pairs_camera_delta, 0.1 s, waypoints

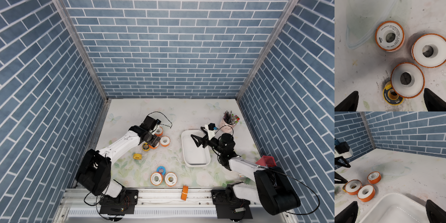R 186 128 852, -69 -45 57, 72 -40 57, 93. L -109 162 896, 8 22 97, 81 56 -19, 93. Camera 901, 1 -63 -78

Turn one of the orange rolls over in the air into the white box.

R: position x=-27 y=-7 z=-15 rotation rx=+2.2 ry=-7.4 rz=-2.2 | L: position x=+8 y=+17 z=-7 rotation rx=-8.9 ry=-2.9 rz=+5.9
